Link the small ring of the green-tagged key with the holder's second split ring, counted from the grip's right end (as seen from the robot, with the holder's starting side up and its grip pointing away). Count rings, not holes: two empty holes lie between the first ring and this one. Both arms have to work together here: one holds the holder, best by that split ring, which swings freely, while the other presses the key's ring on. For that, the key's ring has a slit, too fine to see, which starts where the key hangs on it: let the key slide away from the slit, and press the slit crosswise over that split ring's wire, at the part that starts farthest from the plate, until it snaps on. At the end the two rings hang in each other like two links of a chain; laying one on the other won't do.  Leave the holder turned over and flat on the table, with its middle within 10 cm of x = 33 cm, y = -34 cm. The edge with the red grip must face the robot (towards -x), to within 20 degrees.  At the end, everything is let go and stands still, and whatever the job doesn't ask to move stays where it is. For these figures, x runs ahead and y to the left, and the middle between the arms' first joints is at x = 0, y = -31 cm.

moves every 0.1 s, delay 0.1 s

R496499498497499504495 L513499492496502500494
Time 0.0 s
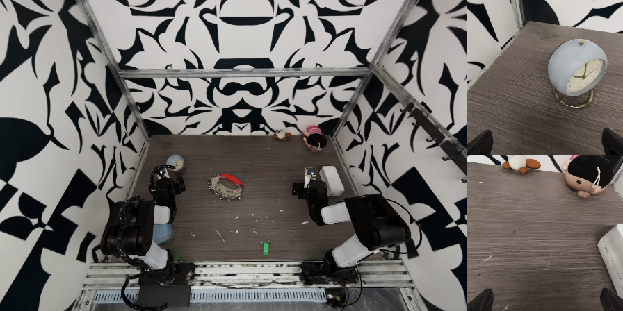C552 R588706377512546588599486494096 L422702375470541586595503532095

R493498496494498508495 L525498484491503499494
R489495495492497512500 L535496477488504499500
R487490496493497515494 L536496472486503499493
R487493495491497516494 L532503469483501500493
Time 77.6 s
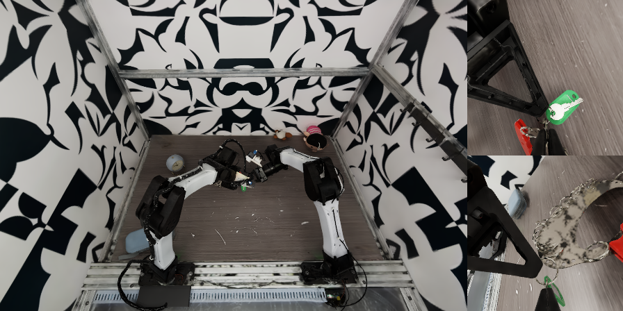C552 R512702372412536468508576564001 L508700369548584527468545417001

L503499500
L503499500
L503499500
L503499500
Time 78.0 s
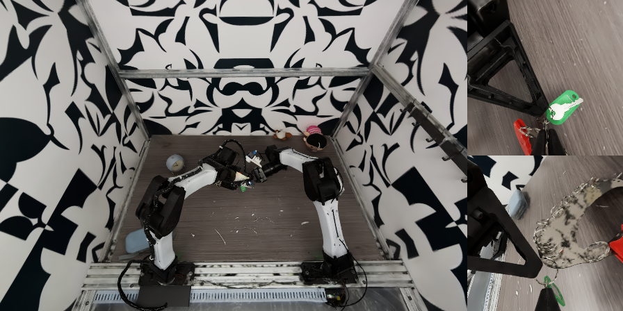C552 R512702372412534468507577564001 L508700369547584527468545417001

L503499500
L503499500
L503499500
L503499500
L503499500
L503499500
R499500500 L503499500
R498500500 L504499500
R498499500 L504499500
R497499500 L505500499
R496499500 L505500499
R495498500 L506500499
R496498500 L506500499
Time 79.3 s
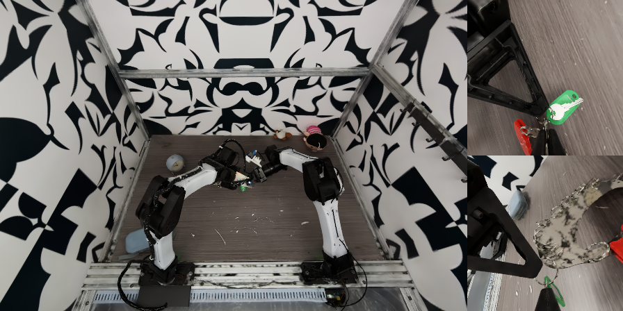C552 R512702372412534468507577564001 L508700370547584527468545417001

R496499500 L506500499
R496499500 L506500499
R496499500 L506500499
R496498500 L506500499
R496498500 L506500499
R496498500 L506500499
R496499500 L506500499
R497499499 L505500498
R499499499 L505500499
R500499499 L504500499
R501499498 L504500499
R503500498 L503500499
R504500498 L503501499
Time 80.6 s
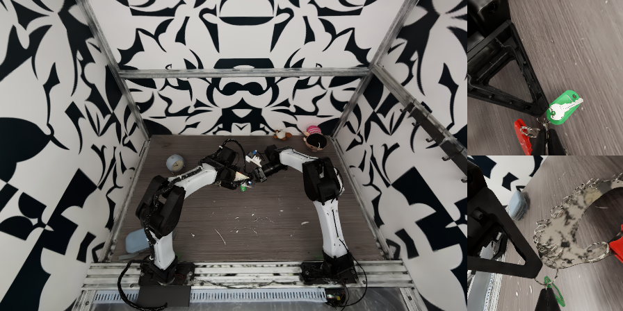C552 R512702372412534468507577564001 L508700370547584527468545417001

R506501497 L502501499
R507501497 L502501499
R508501497 L501501499
R509501496
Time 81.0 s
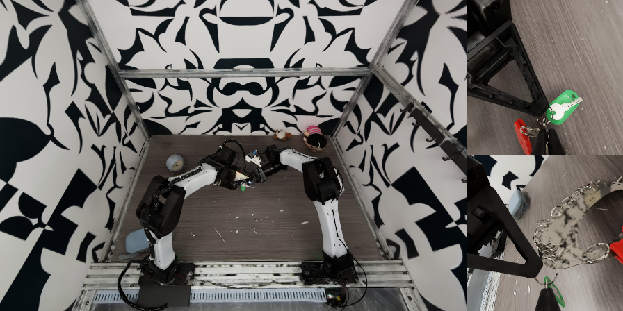C552 R512702372412534468505575566001 L508700370547584527468545417001

R509501497
R508502497
R508502497497501499500
R507502497497501498500 L499502499
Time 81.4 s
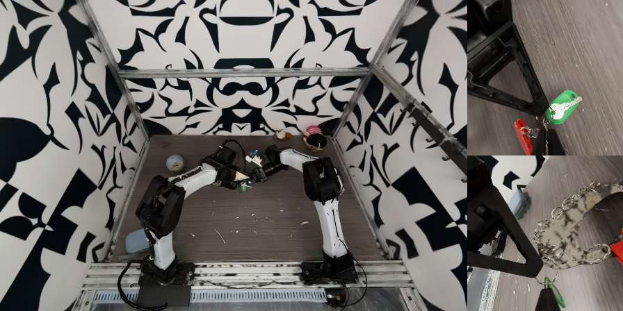C552 R512702372411534468504574567001 L508700370548584527468545417001

R507502497497501498500 L499502499
R506503496497500498500 L499502498
R505503497 L498503498
R504503497 L497503499
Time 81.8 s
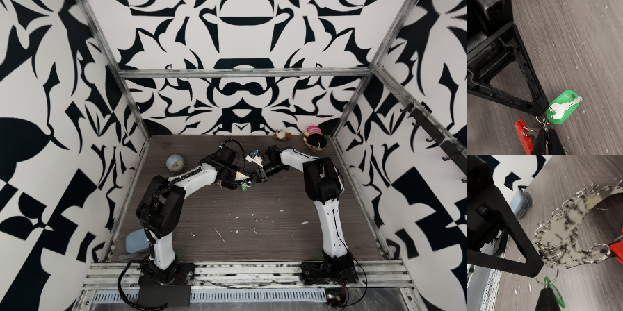C552 R513702372411533468504575566001 L509699370549583526468546417001

R503503498 L497503500
R502503499 L496503501501498502499
R501503499 L495503501501498503499
R501503499 L495503501501498503499
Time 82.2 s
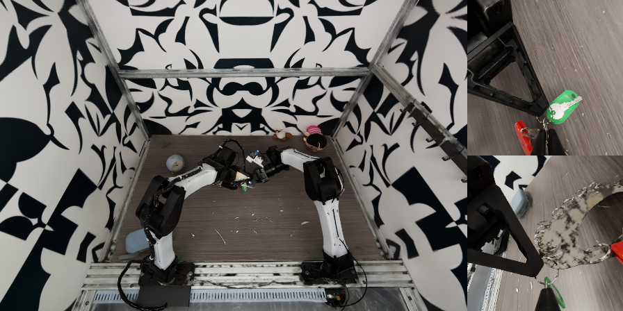C552 R514702372411533468504576565001 L510700369550583526468546417001

R500502500 L495502502501498503499
L495502502501498503499
L495501502501498503499
L495501502501498502500
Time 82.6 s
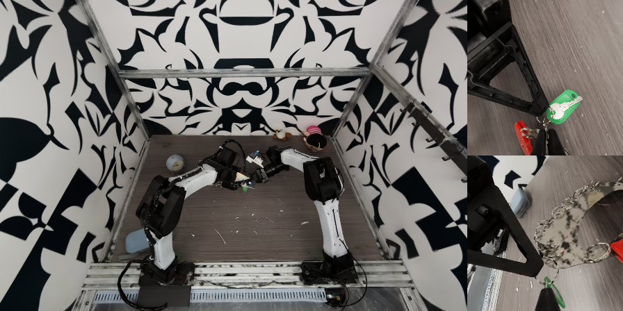C552 R514702371412533467505576565001 L510700369550583526467546417001

L495501502
L495501502
L495500502
L496500502
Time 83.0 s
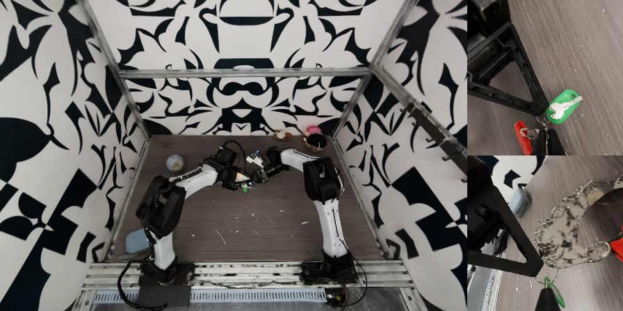C552 R514702371412534467505576565001 L510700369550583526467546417001

L496500502
L496500501
L497499501
L498500500
L498499500
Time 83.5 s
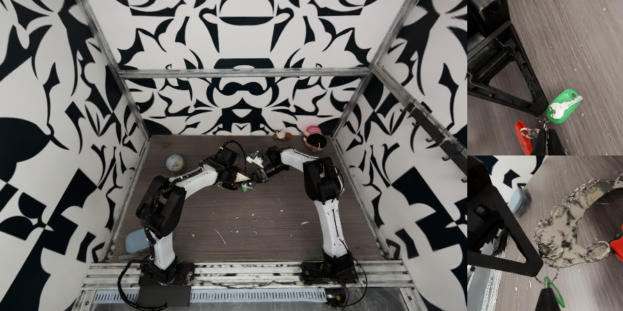C552 R514703372412534467505576565001 L510700369549583527467546418001

R500500500500501500514 L498499500
R499500500500501500507 L498499499
R499501500500500500506
L500499498
R506498501 L501499498
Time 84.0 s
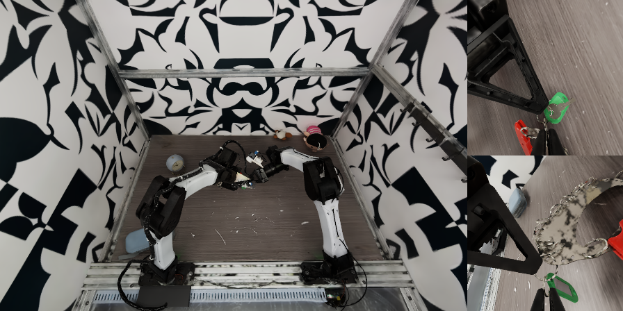C552 R514703372412535468506576565008 L509701369548583528467546418001

R513496502 L501499498
R526493504500501501500 L501499498
R538490505 L501499498
R535491504500502501500 L501499499
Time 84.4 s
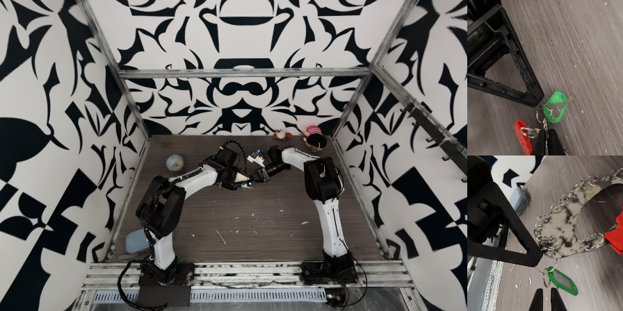C552 R517702373412535468506576565009 L509700369547584528467546418001

R537490501500503501500 L497492497497495498499
R537490495500504501500 L493484495496490498499
R538489494500504501500 L490479495495487497500
R542485492501506501500 L488478495496484498500
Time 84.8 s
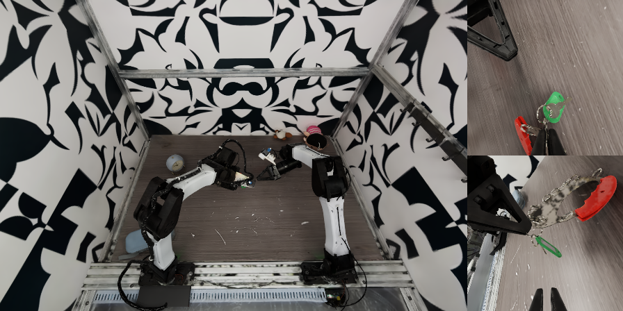C552 R529702375410534472509577564009 L508698368548583528472545415001

R544478495503508501500 L487483496495483499499
R545474493504508501500 L486486496495482499499
R531475494504505501500 L489493498496486500500
R531478494504505501500 L489493498496486501500
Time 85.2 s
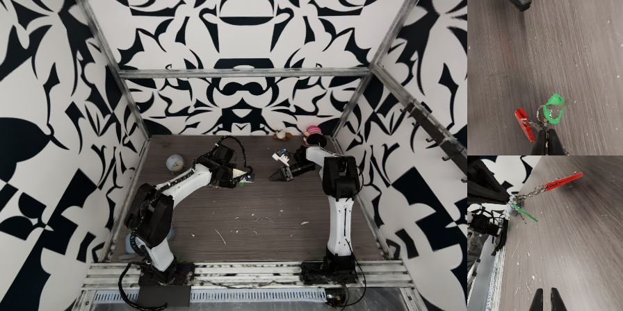C552 R544700375408534481516577562009 L505690366547583532486542410001

R533480491502506501500 L489493498496485501500
R539480490502507500500 L488491498495483500500
R533479492502506500500 L492491499497486500500
R534478493503506500500 L493491499498486500499
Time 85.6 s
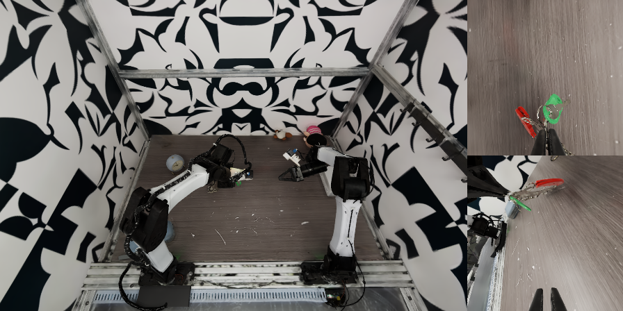C552 R555698375407534489520577561009 L502688365543584533499538407001

R534479491502506501500 L494491499498485500499
R539479489501507501500 L493490498497483500500
R531480490501506501500 L495492499498487500500
R517482490501503500500 L495490497497484500500
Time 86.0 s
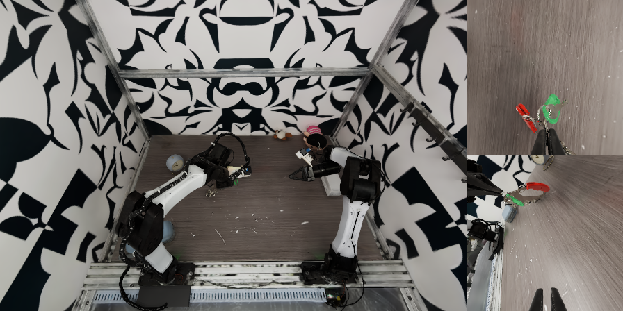C552 R567695375406534497526576560009 L499685364539585536513534407001

R502484490 L495487496497480500500
R495486490 L494483494496476499499
R495487491 L493479495496474498500
R496487492 L492477496497473498500
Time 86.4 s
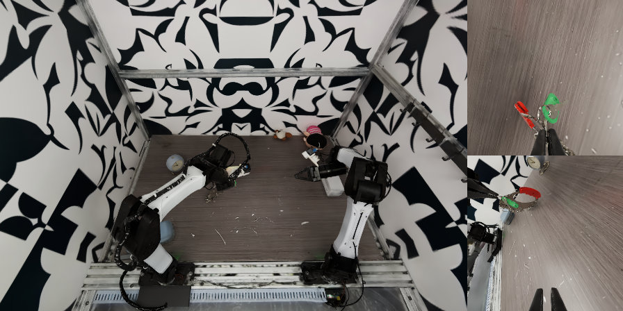C552 R571694375406534500528576559009 L497683361533587537530528409001

R497488494 L491478496497472498499
R498492496 L492479495496472498500
R499497498 L491480495496472498500
L491481495497472498500
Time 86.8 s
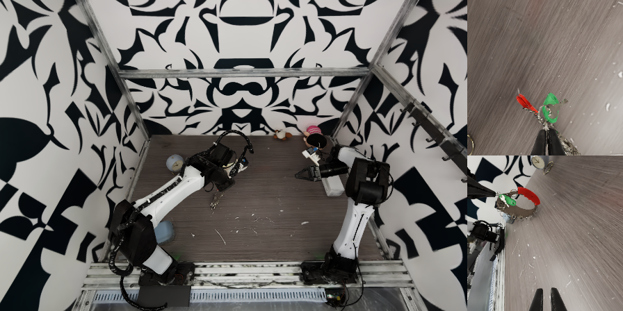C552 R570691373406534500527575561009 L495678358527588539550522416001

L490482495499472498500
L491483494503473497500
L491484495506473496500
L491487496510473495499
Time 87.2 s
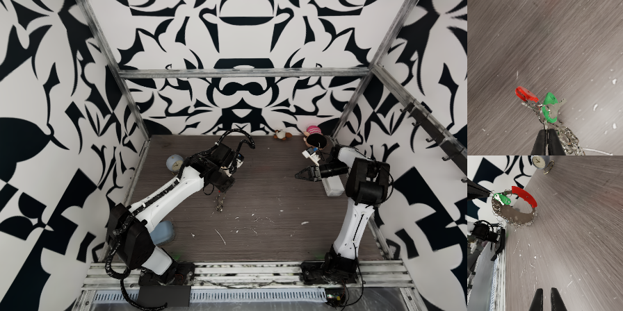C552 R570690373406534499527575560009 L493674355519589541572516433001

L490493497512473495500
L491497499514474495500
L494496503517474495500
L495493505519473494500
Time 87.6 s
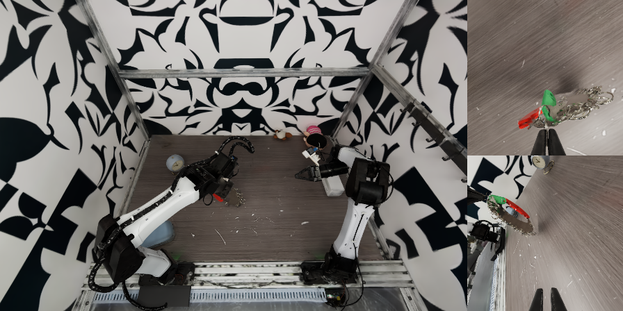C552 R570690373406534499527575560009 L490673350513586550586515452001

L495491506520473493500
L493490506521472493500
L492489506521472493500
L492488505522472493500
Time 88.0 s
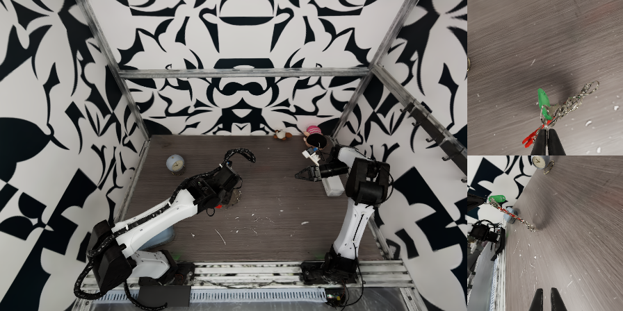C552 R570690373406534499527575560009 L488674347505578562595514474001

L491488504522472493500
L490489504521473494500
L489488504520474495500
L490488505518477496500
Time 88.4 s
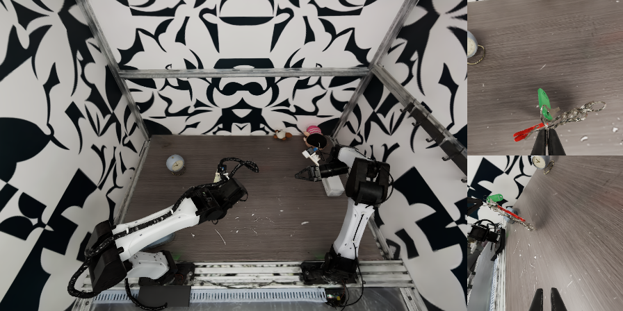C552 R570690373406534499527575560009 L487673345497570571599510494001

L489491503517478498500
L488495501516479500500
L488497500515481502500
L489497502512485504500
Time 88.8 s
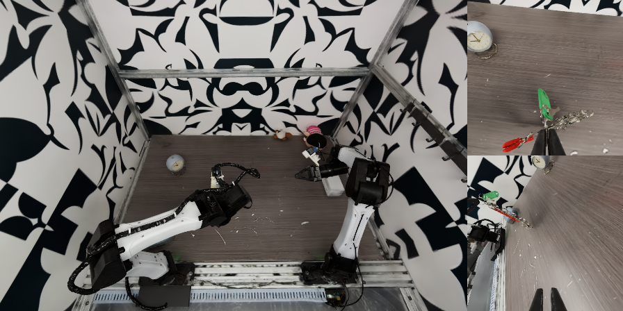C552 R570690373406534499527575560009 L486671344489562578599499516001

L490496504510490506500
L492496504508493508500
L494496504507496509500
L495496504506497509500
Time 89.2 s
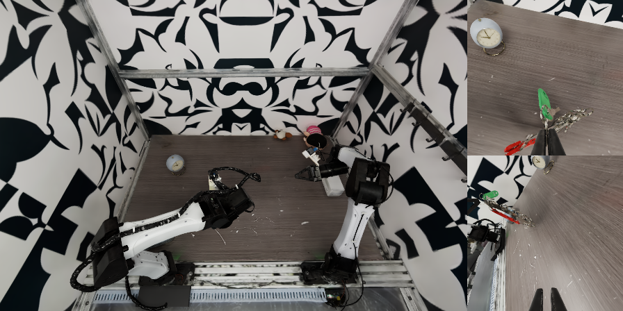C552 R570690373406534499527575560009 L485671343483559579597495524001

L496496505506498509500
L497495504506498508500
L497494504505498506500
L497493503504499504500
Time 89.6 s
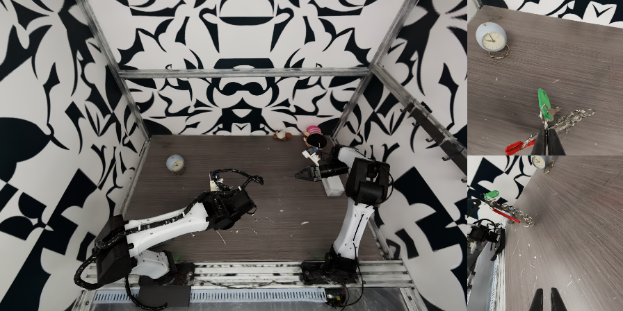C552 R570690373406534499527575560009 L484672344479556580597500525001

L498493503503499502500
L499494502
L500496501
hold
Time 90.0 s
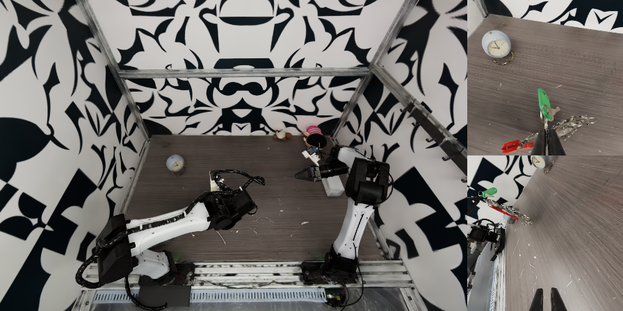C552 R570691373406534499527575560009 L484670344477553582596502526001

hold
hold
hold
hold
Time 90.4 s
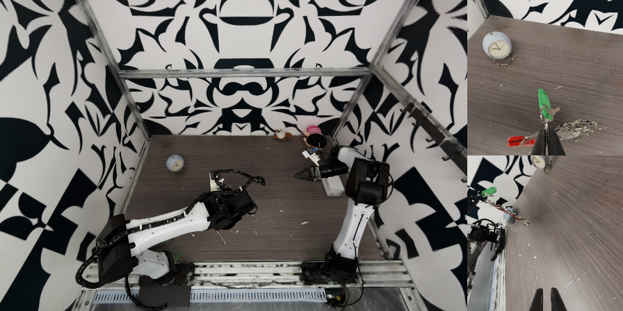C552 R570691373406534499527575560009 L484670344477553582596502526001

hold
hold
hold
hold
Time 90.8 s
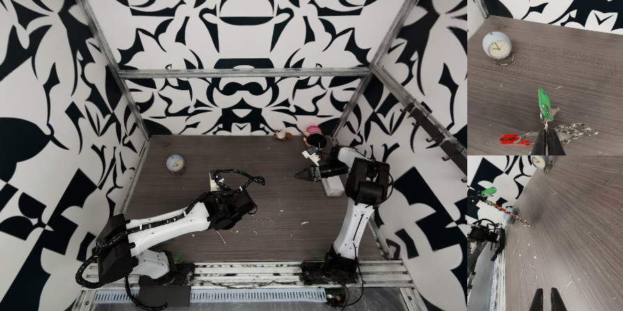C552 R570691373406534499527575560009 L484670344477553582596502526001

hold
hold
hold
hold
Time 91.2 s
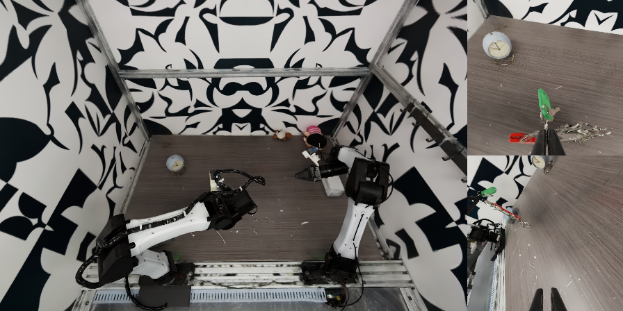C552 R570691373406534499527575560009 L484670344477553582596502526001

hold
hold
hold
hold
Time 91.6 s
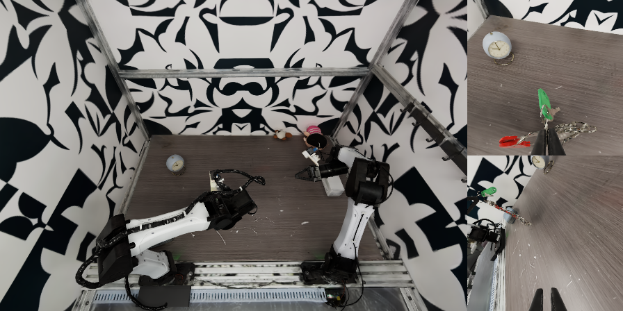C552 R570691373406534499527575560009 L484670344477553582596502526001

hold
hold
hold
hold
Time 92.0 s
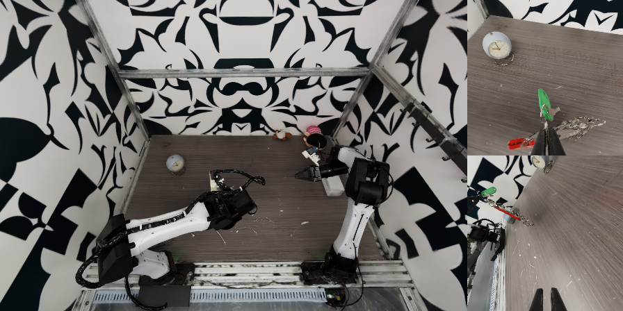C552 R570691373406534499527575560009 L484670344477553582596502526001

hold
hold
hold
hold
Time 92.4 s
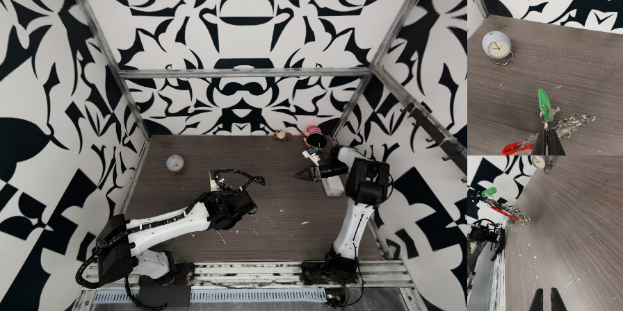C552 R570691373406534499527575560009 L484670344477553582596502526001

hold
hold
hold
hold
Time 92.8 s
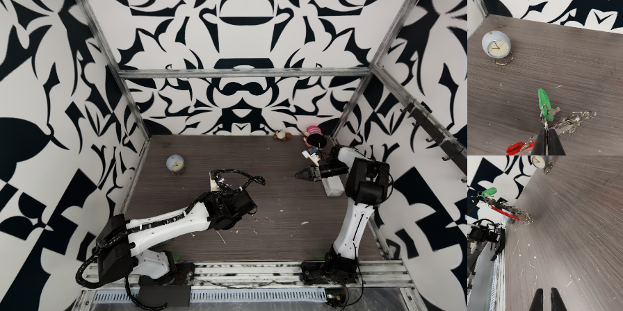C552 R570691373406534499527575560009 L484670344477553581596502526001

hold
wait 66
L509505503
L517511506
L526514508
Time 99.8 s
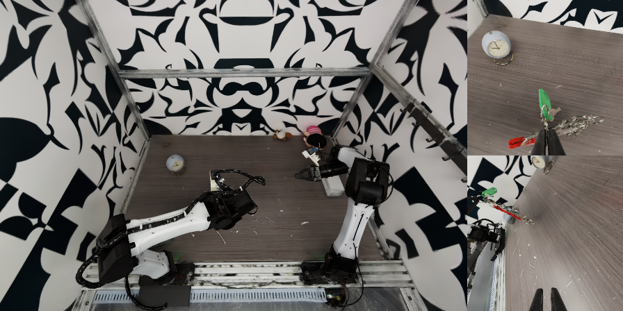C552 R570691373406534499527575560009 L484670345477553581597502526001

L531515508500499499500
L534511505499499497500
L534509503499498496500
L532510500497498497500
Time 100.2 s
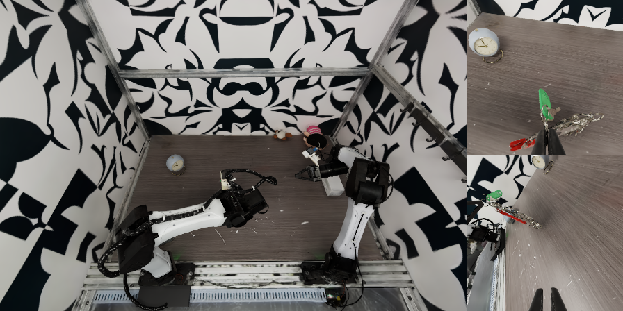C552 R570691373406534499527575560009 L494674348477553582597502526001

L530513498494497499500
L528517497491496499500
L527520496489495500500
L525525496487494499500
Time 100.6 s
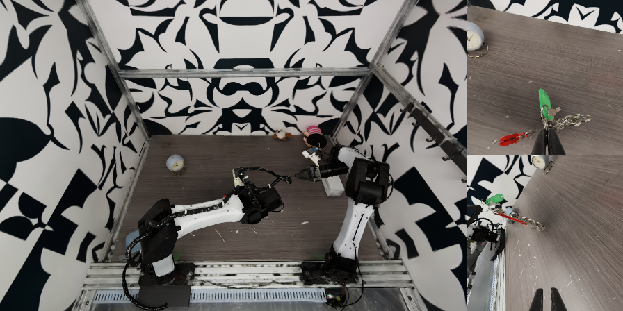C552 R570691373406534499527575560009 L506674350477555580596498528001

L525529496485494500500
L522535497484495500500
L517540497483495501500
L510543495482496503500
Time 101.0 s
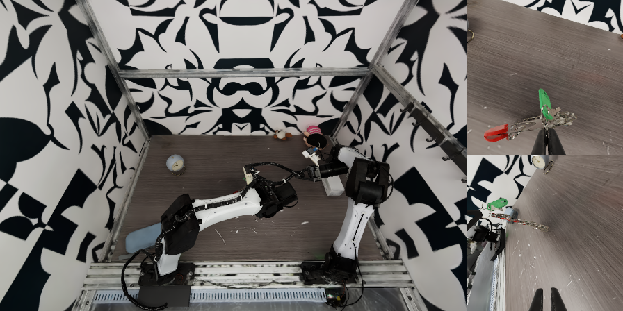C552 R570691373406534499527575560009 L517675353478560577594492533001

L502542491483497505500
L497544491483498507500
L495536494486497506500
L498526498489497504500
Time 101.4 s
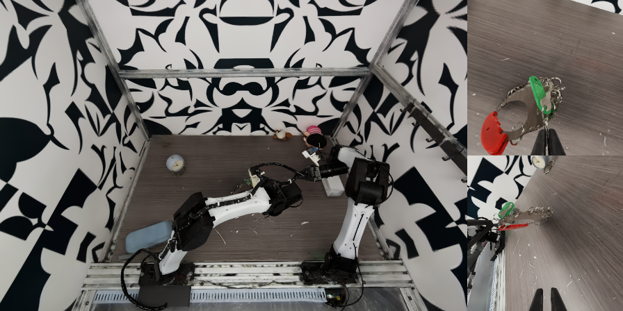C552 R570691373406534499527575560009 L522683352477567571594495535001

L499520500491497502500
L499519500492497502500
L498519499492497503500
L498520499492497503500
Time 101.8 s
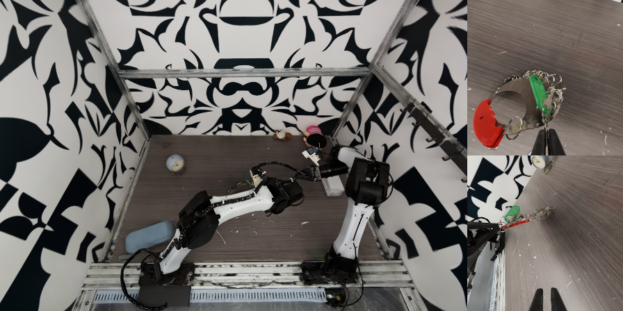C552 R570691373406534499527575560009 L524686353477570568593496536001

L497520499492497503500
L494518498492498503500
L492516497493498504500
L492515497494498504500
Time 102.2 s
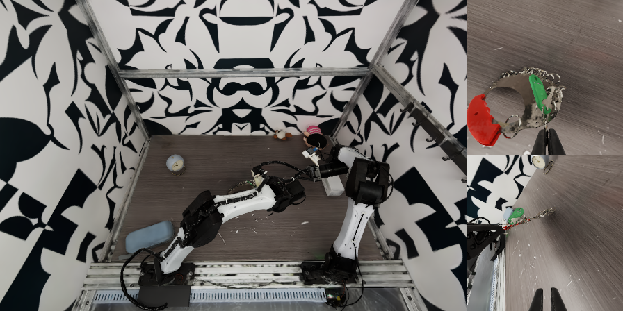C552 R570691373406534499527575560009 L526687354477571566593496537001

L492514497494498504500
L492514496494498504500
L492514496494498504500
L492512497495498503500
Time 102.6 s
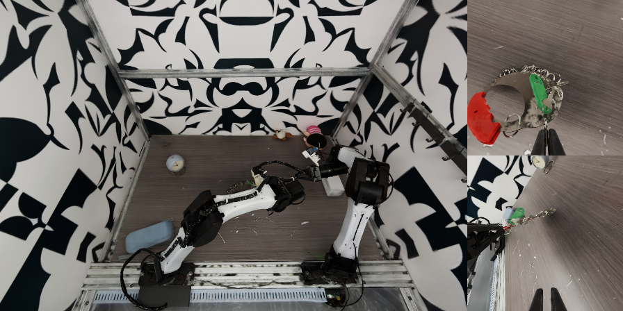C552 R570691373406534499527575560009 L525688354476572565593497538001

L494509498497499502500
L497504498
L498502498
L498502498
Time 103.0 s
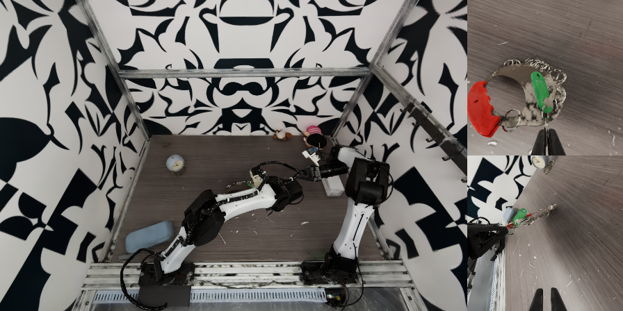C552 R570691373406534499527575560009 L524690353474574562592500539001

L498502499
L499501499
hold
hold
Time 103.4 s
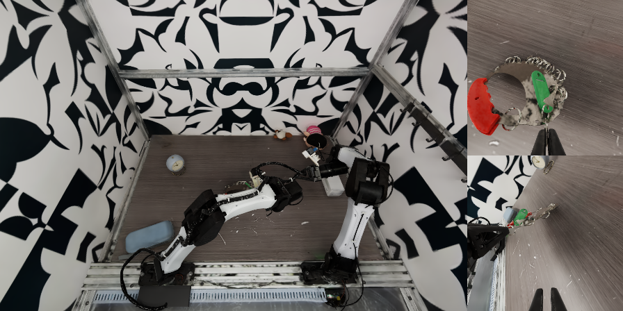C552 R570691373406534499527575560009 L523691353473574562592501539001

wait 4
L507508506498499499500
L514517512497498499500
L520525518496497498500
L521532520495497498500
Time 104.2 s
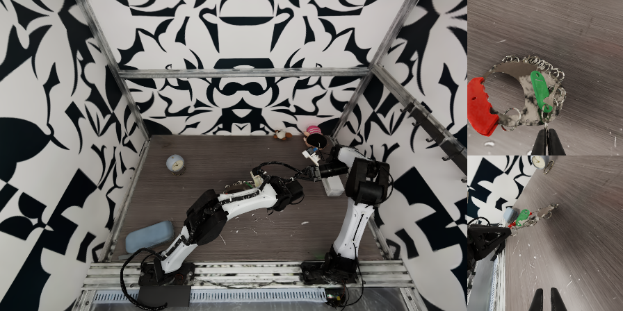C552 R570691373406534499527575560009 L526693355473574561592501540001

L515529515495498499500
L512524511495499499500
L511519509496499498500
L511516509497499498500
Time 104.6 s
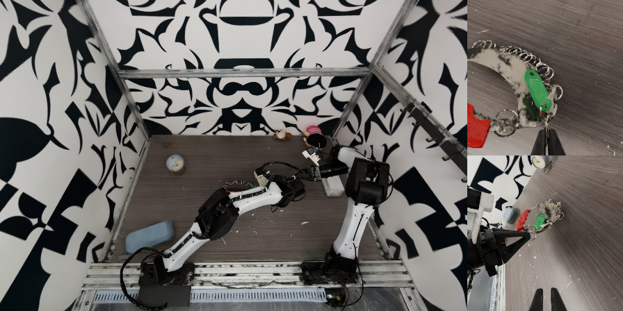C552 R570691373406534499527575560009 L530702359472576558591502542001

L511520510497500498500
L511523510
L510520509
L509518509
